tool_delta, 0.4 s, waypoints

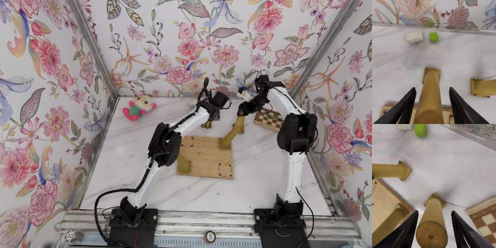R 302 743 648, -33 92 23, 85 18 50, 62. L 111 742 634, 4 77 63, 100 -6 1, 62. Camera 858, -1 79 61, 100 1 0

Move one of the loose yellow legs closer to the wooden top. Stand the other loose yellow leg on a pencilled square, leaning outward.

R500500500500500500497 L500499500501500500497
